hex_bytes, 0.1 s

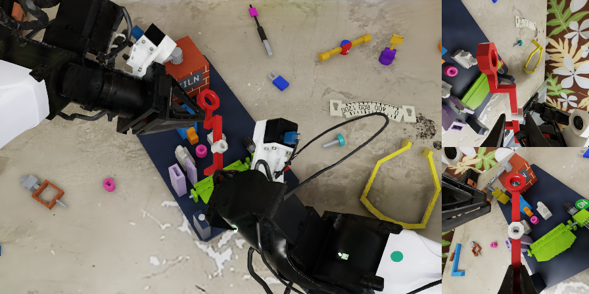R 13 558 241, -41 57 71, 83 56 3, 10. L -30 531 323, 81 59 6, 59 -80 -9, 22. Camera 709, 2 89 46, 100 -2 0

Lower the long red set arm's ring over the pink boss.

7DF8328077E97D6751FFF7FB7BD769836853892C21
